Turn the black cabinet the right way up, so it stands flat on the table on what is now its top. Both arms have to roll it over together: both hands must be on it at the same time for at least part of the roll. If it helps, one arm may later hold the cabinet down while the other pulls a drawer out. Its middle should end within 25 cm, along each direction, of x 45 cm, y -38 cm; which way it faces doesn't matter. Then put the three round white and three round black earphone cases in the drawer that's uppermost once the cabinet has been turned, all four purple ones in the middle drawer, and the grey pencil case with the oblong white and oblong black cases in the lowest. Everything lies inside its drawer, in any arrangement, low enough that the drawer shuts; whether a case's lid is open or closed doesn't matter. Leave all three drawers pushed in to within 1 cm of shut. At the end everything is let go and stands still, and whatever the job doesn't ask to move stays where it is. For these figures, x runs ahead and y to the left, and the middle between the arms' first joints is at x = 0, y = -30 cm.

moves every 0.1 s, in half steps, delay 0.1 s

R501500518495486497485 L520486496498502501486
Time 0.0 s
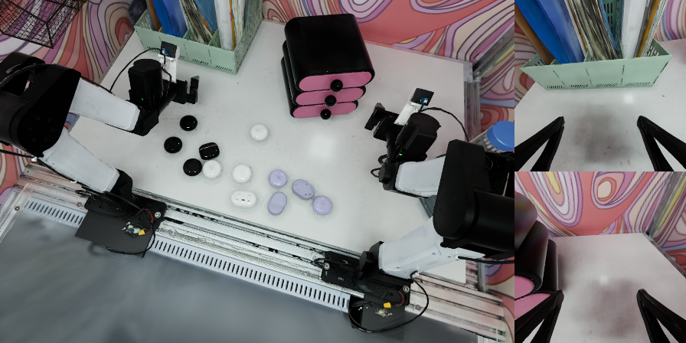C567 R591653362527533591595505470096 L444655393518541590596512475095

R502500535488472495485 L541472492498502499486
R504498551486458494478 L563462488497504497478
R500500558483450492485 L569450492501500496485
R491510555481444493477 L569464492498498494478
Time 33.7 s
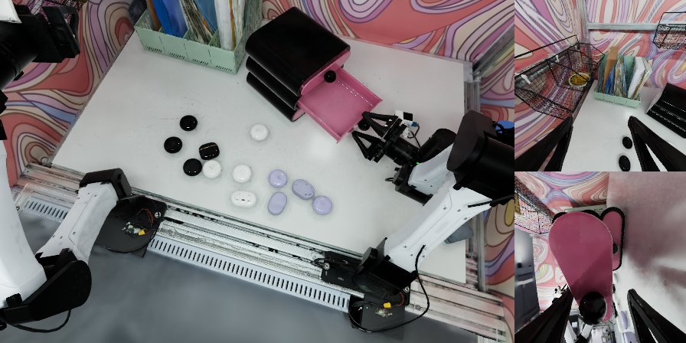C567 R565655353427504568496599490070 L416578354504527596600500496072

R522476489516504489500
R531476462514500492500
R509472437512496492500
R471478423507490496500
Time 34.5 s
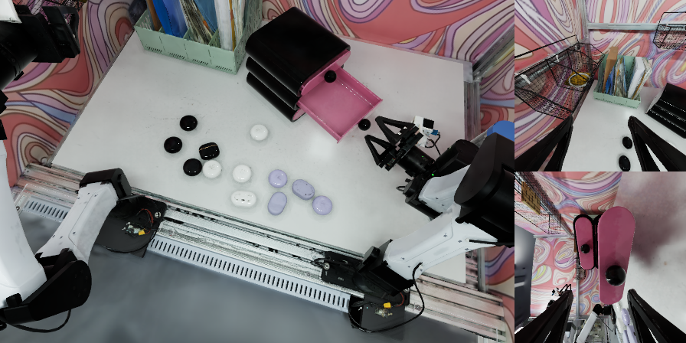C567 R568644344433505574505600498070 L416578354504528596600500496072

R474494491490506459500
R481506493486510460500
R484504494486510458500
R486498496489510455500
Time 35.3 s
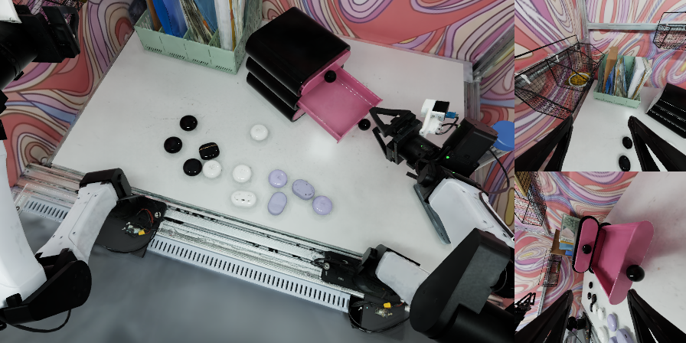C567 R566636342449530581542591492070 L416578354504528596600500496072

R487502500501492498500
R486496502503490497500
R488494503504492499500
R492494502502494499500
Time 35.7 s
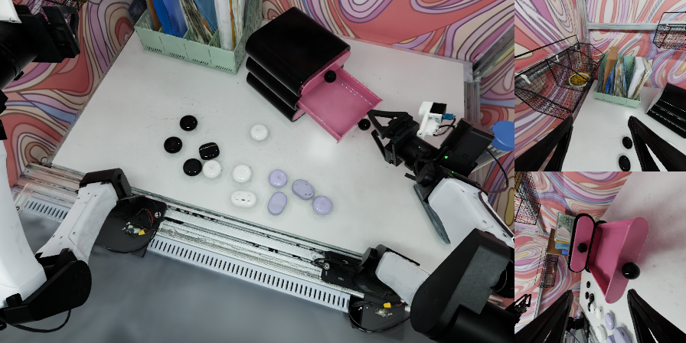C567 R565637342449533580544589491070 L416578354504528596600500496072

R494496500
R496498499
R496498499
hold
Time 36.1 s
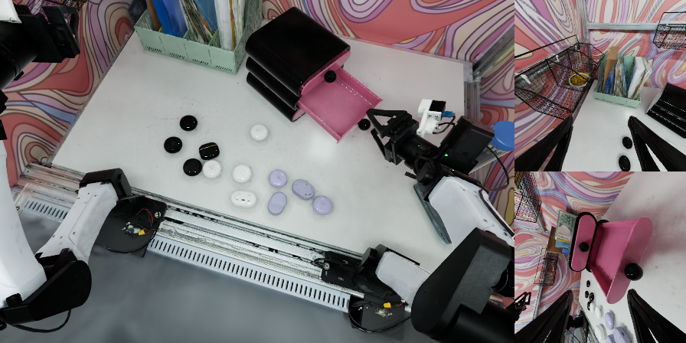C567 R565637342448532579544589492070 L416578354504528596600500496072

hold
hold
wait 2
R488508481498496486500
R476516461498492471500
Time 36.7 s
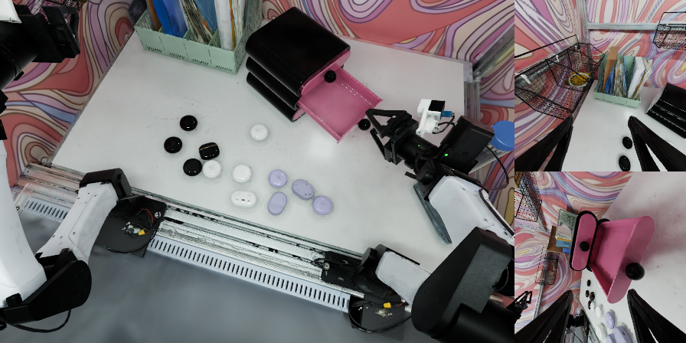C567 R564637342447532579544589493070 L416578354504528596600500496072

R468520447496490459500
R468528439494490452500
R468544434489492449500
R471558429485492448500
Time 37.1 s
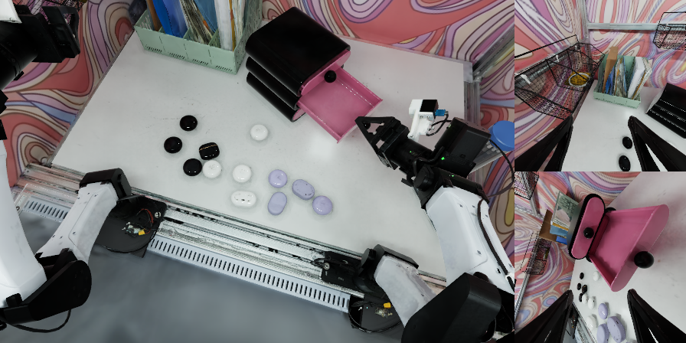C567 R558635336448539576560580499070 L416578354504528596600500496072

R474564426482494447500
R479568427480496447500
R481568426480496447500
R485568427482498445500
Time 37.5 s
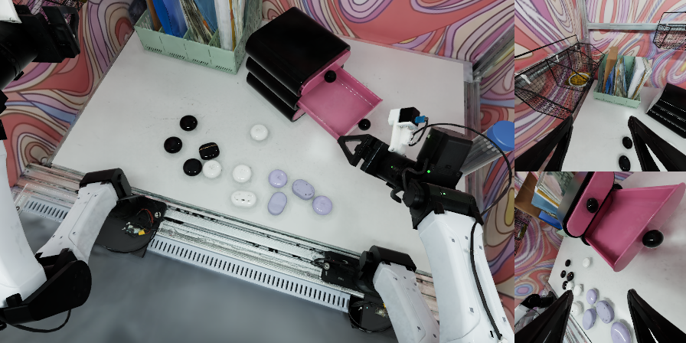C567 R550639326453553571578563504070 L416578354504528596600500496072

R490566430482500445500
R494564431484502444500
R500566435483504442500
R505566438483508442500
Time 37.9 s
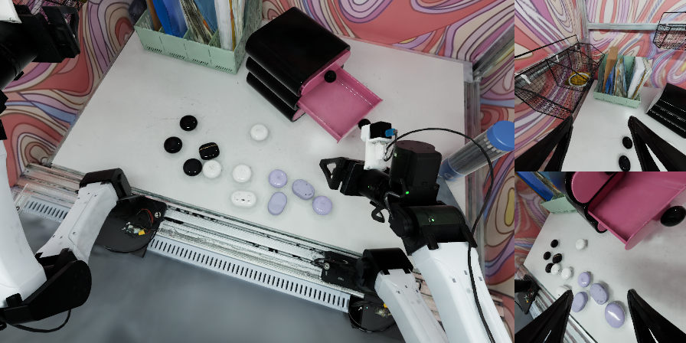C567 R542643316461565565590542513070 L416578354504528596600500496072

R513562444486512446500
R523556456489518449500
R530546468495522456500
R534540482500524463500
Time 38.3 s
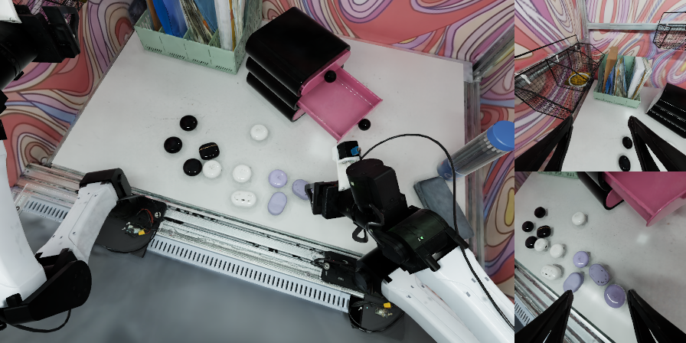C567 R536649305471576558596521521070 L416578354504528596600500496072

R535534490501522468500
R534528496503520474500
R530526497502518479500
R529526500503516482500
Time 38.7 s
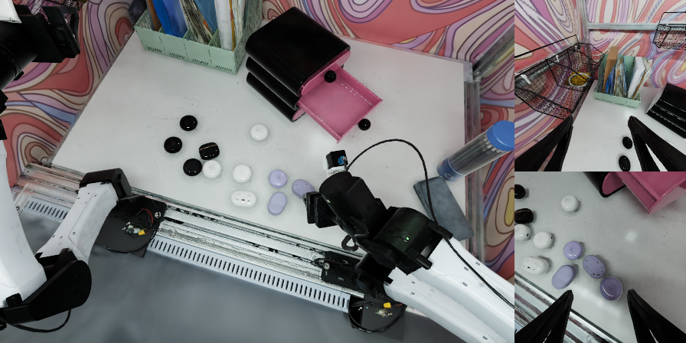C567 R536653302483580557598507519070 L416578354504528596600500496072

R528528502504516486500
R528530502503514489500
R526528503504512491500
R521518506504512493500
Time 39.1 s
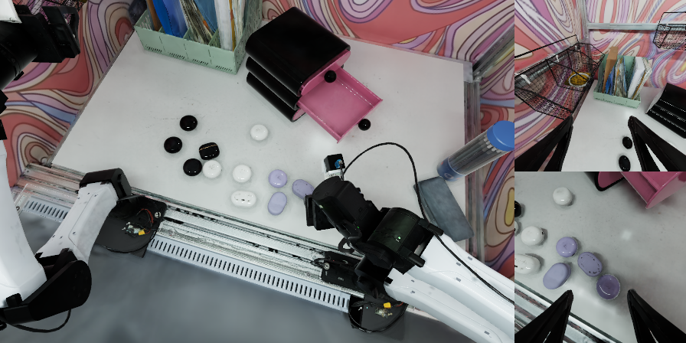C567 R537656302487581557598504518070 L416578354504528596600500496072

R517512508507512494500
R517510508507510496500
R517508508505510496500
R519508507505510496500
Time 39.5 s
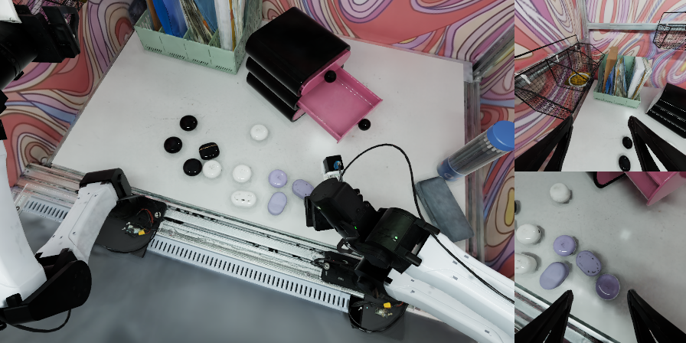C567 R537657302488581557598502517070 L416578354504528596600500496072

R516508506503508497500
R512504505504508499500
R507502504
hold
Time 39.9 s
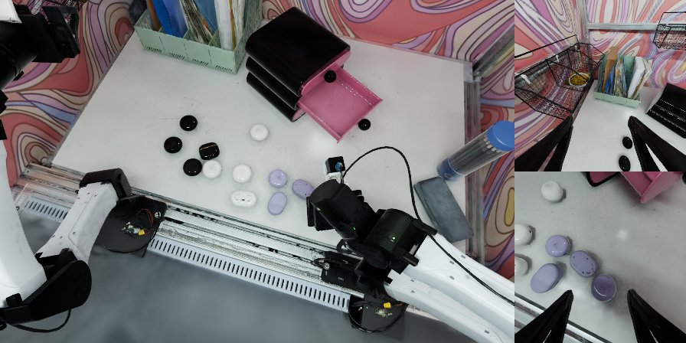C567 R539658302492581558599500514070 L416578354504528596600500496072

hold
hold
hold
R504526501
R510552505
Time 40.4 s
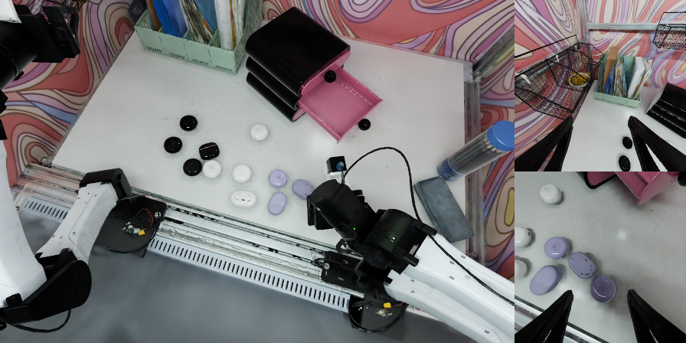C567 R539658303492580559599500513070 L416578354504528596600500496072

R507570504
R495566504500494500500
R481544506504490505500
R479530508504490505500
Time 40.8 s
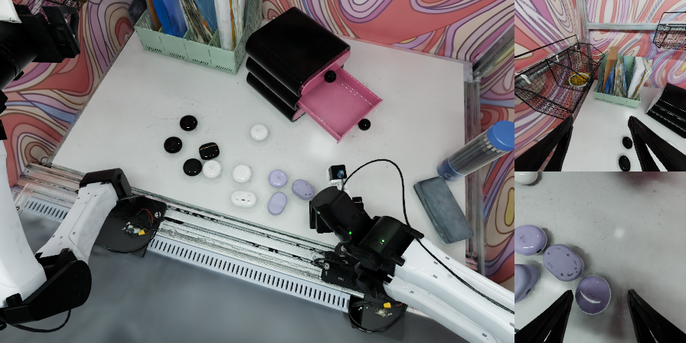C567 R543670302496581558600498509070 L416578354504528596600500496072

R479516508504492505500
R481508506502492506500
R484504503501492504469
R487504500499492502469
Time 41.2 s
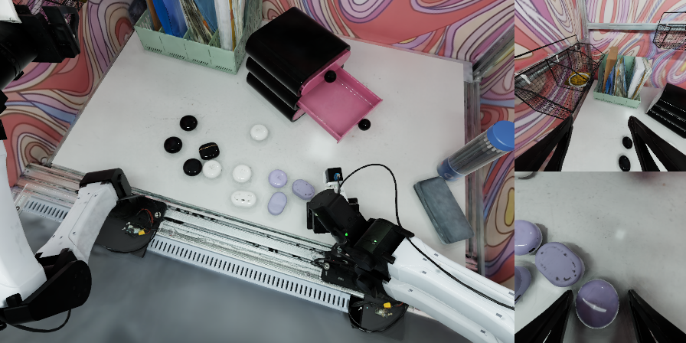C567 R542673303494580560600500510056 L416578354504528596600500496072

R489502499498492501483
R491500498498492501489
R491482496498494501476
R490462495498494501476
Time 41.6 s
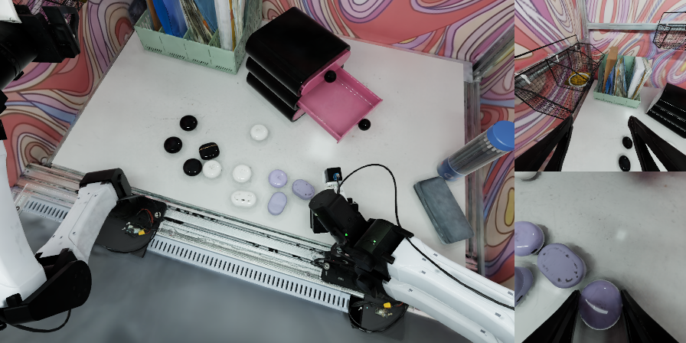C567 R541673303494580560599500510051 L416578354504528596600500496072

R492420494498494501476
R491378498501496502490
R493358498500498500490
R502362493496500495490
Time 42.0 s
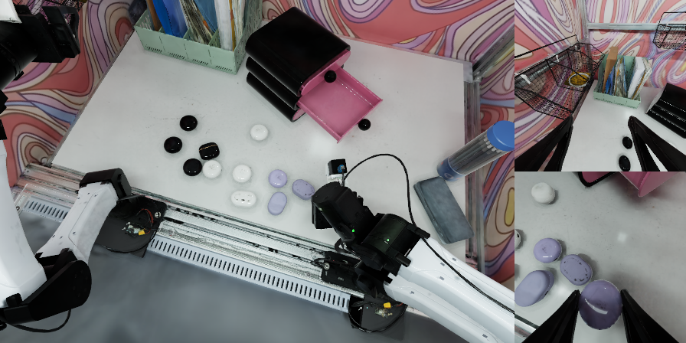C567 R540659305491577563599503511051 L416578354504528596600500496072

R513386515495502491490
R517404543495504489490
R515438566495502489490
R501460575496494493490
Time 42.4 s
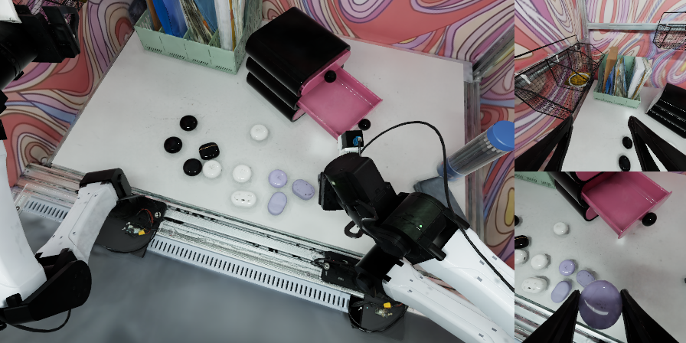C567 R541640310495576564600503505051 L416578354504528596600500496072

R487474579499488498490
R477474557503484503490
R472468569510484505490
R473468579510486507490
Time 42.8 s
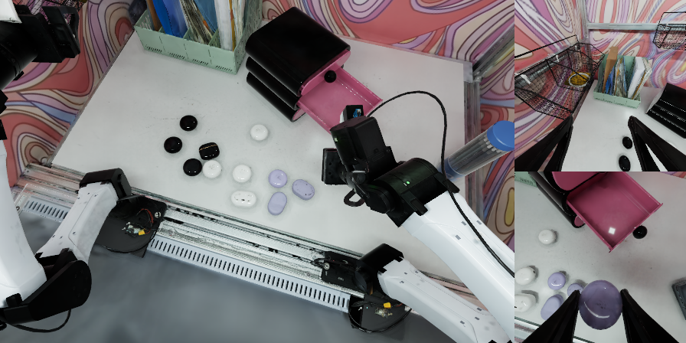C567 R544639320501580560600498502051 L416578354504528596600500496072

R479472598510490505490
R476472576510490505490
R477468580512488507490
R481468585514490506490
